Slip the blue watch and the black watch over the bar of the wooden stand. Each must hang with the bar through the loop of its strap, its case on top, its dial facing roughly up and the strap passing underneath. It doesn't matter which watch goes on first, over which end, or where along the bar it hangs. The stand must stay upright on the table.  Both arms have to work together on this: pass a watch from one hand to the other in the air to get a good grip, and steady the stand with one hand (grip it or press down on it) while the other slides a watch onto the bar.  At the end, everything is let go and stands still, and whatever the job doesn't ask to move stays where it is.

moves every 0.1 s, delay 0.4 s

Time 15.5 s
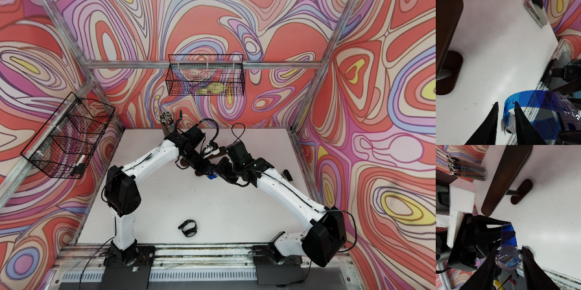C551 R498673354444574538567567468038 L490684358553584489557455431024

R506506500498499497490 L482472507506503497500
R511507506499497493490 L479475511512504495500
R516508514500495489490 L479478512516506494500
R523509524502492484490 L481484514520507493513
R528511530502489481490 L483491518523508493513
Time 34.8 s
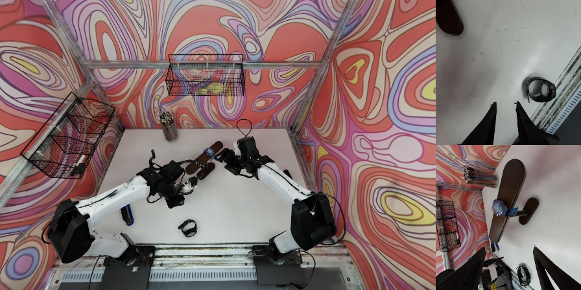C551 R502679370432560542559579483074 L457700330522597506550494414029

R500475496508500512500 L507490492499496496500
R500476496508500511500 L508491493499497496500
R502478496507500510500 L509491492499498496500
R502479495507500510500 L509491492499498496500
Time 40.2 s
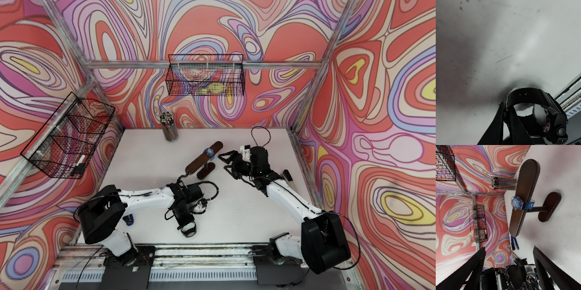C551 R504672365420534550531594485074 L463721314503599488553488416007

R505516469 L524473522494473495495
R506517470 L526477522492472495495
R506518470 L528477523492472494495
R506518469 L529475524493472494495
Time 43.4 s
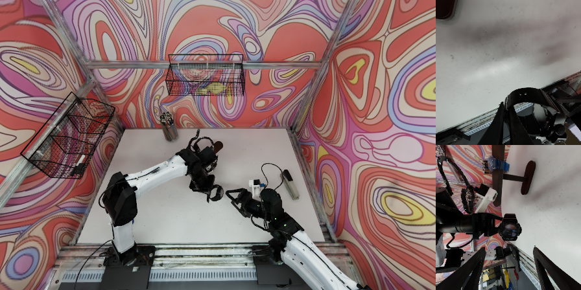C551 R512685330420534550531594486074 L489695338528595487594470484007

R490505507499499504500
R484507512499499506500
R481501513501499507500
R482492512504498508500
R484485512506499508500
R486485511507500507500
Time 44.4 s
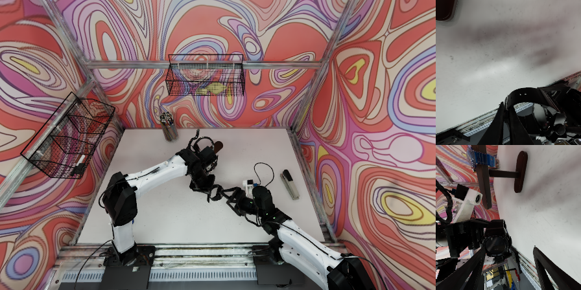C551 R506693334419537546530593478074 L489695339528595487594470484006

R489490506504499504500 L502499498
R489490505504499503500 L502499498
R491489503504499503500 L503499498
R493488502504499503500 L503499499
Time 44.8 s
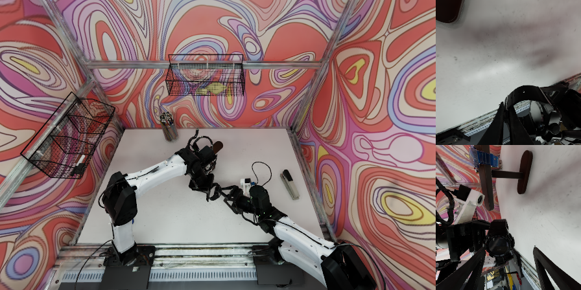C551 R504693336419535548528594480074 L488695340527595488594471485006

R494488501504498503500 L504498499
R494488501504498503500 L504498499
R494488500504498503500 L504498499
R494488500504498503500 L503499499
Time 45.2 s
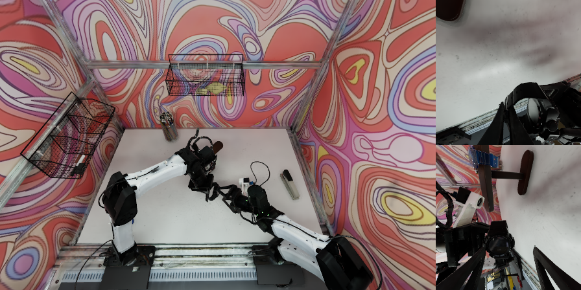C551 R502694337419534548528594480074 L488696339526596488595472485006

R495489501503498503460 L503499499
R498495501501499501460 L502499499
R501500501499500500460 L495500501
R502503500498500499460 L494501502
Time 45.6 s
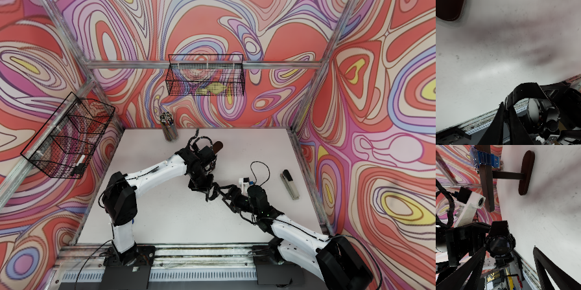C551 R501692337418532548526595482074 L488695339527595487595471485006

R502503500498500499460 L494501502
R501503499499500499460 L495501502
R501503499 L496501501
R501503499 L496501501
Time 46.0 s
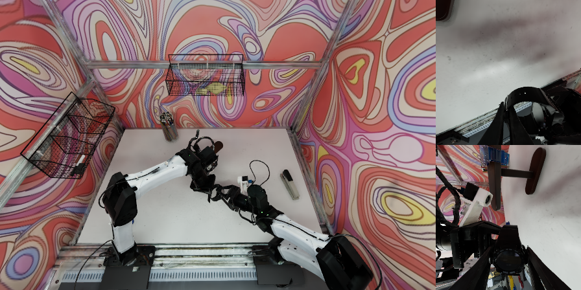C551 R500690338417529548525596485053 L490695339529595487594469483006

R501503499 L496501501
R501503499 L496501500
R501503499 L497500500
R501503500 L497501500
R501503500 L497500500
R501503500 L497500500
R501503500 L497500500
R501503500 L498500500
R501502500
R501502500
R501502500
R501502500 L499500500500500501519
R501502500 L499500500500500501519
L500500500500500500515
R499494502 L503499502
R498491503503500503490 L504499502
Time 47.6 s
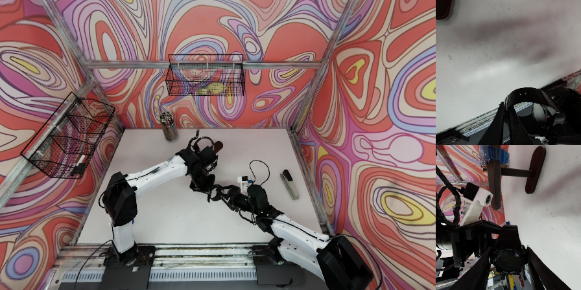C551 R500690337417530548525596484053 L490695338529595487594469484008

R498491504503500503490 L504499502
R498491503503500503490 L501490504
R498492503503500503490 L498481505502501498500
R499493504503500501490 L494473506504502498500
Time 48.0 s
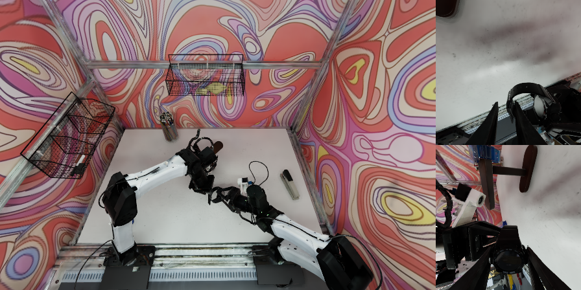C551 R501693336418534546528594481053 L488695338526596487595472484024

R500495505502500499490 L490471505506503499500
R504497514502498493490 L487476506511506500500
R507496522503497488490 L487482508516507501500
R511497531503495481490 L488488512519509501507
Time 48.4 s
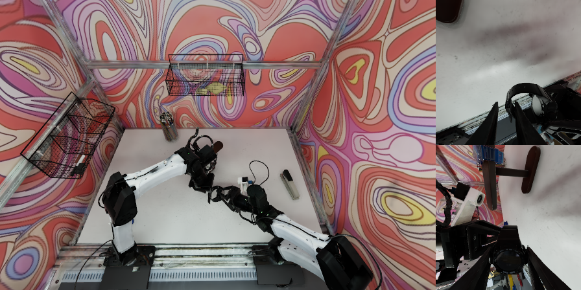C551 R501691337418531547526595483053 L489691340529595489594470483024

R513502531502492476490 L488493514521509502507
R509509517499492480490 L493500512515507502500
R511513514498491479490 L495501514517507502511
R513516515497490477490 L496500517519508501511
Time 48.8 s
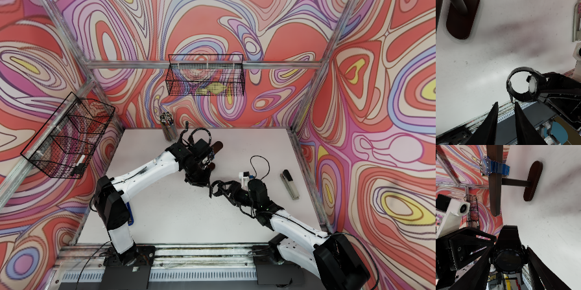C551 R503688344420534550531594486053 L486683342531595498592470475026

R510512512497491481490 L497501513515507501506
R513508517499491480490 L497496516517507500511
R515509517498490478490 L498495519520508500511
R512509513497492482490 L498498515516506500506
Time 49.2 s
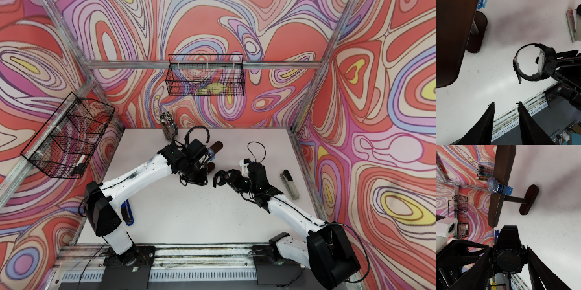C551 R506687355426546549549587492053 L482681344530595512590476464038

R516509517497492480490 L497497518518507500511
R518511517497491477490 L497495522520507500511
R515510514496493481490 L497498518516506500506
R518510516497493479490 L496497521518506500512
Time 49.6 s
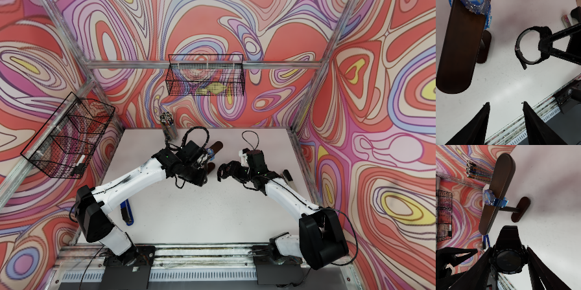C551 R509686365433558547564577498053 L480679347531592524587482455051

R521511516496492477490 L496496524521507500512
R517510512496493480490 L497499519517506500506
R520509516496493479490 L497496522519506500500
R522510515495491476490 L498494525521507499500
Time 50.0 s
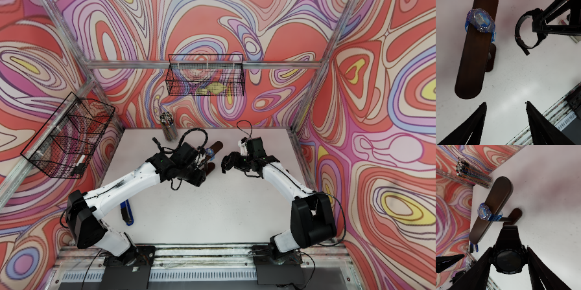C551 R513685374441567545576564505053 L478678351533588535584490447064

R518509512495493481490 L498496521517506499500
R520510514495493479490 L497495522519506499500
R521511511494492477490 L499493524522507499500
R517509509494493481490 L499495519518506499500
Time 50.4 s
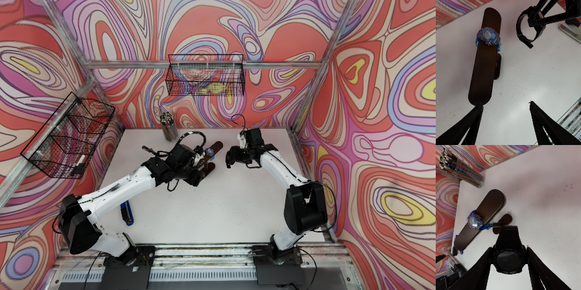C551 R517684385452577543587547513053 L475678355535581547580500440073

R518510509494493480490 L500494520519506499500
R518511504493493480490 L501493521520506499500
R515510506493494481490 L500495519519506499500
R511511502493494482490 L499498518517505499500
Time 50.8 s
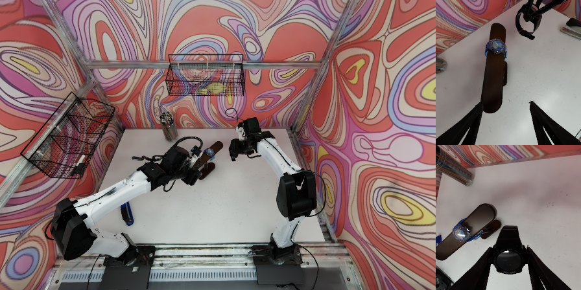C551 R520683393462582543593532519053 L472678359537574555576509436073

R508511497492495483490 L500499517515505498500
R506511495492495484490 L501501514514504498500
R503511491492496488490 L503499511511503497500
R499511487492497491490 L505498508508503497500
